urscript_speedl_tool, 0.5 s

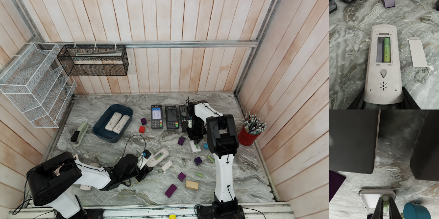R 166 874 493, 5 97 -24, 98 0 20, 10. L -92 877 364, 59 63 51, 65 0 -76, 48. Camera 891, -1 77 64, 100 1 0

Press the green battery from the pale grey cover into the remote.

speedl(in_tool([-0.022, -0.011, -0.070, 0.02, 0.03, 0.13]), a=5) # right
rq_move(250) # right
speedl(in_tool([0.000, 0.000, 0.000, 0.00, 0.00, 0.00]), a=5) # left
rq_move(141) # left
